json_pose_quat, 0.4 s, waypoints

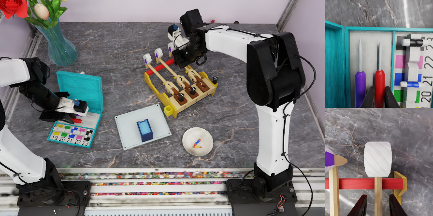R 473 -85 65, 40 26 -88, 55 -84 0, 32. L 244 303 26, -6 -33 -94, -98 19 0, 13. Camera -120 2 709, 51 -2 -86, -1 -100 1
{"right": {"position": [0.473, -0.085, 0.065], "rotation": [0.069, -0.929, -0.279, -0.235], "gripper": 0.032}, "left": {"position": [0.244, 0.303, 0.026], "rotation": [0.132, 0.628, -0.759, 0.109], "gripper": 0.013}}

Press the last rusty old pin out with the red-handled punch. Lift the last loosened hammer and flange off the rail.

{"right": {"position": [0.473, -0.086, 0.061], "rotation": [0.067, -0.930, -0.279, -0.230]}, "left": {"gripper": 0.000}}
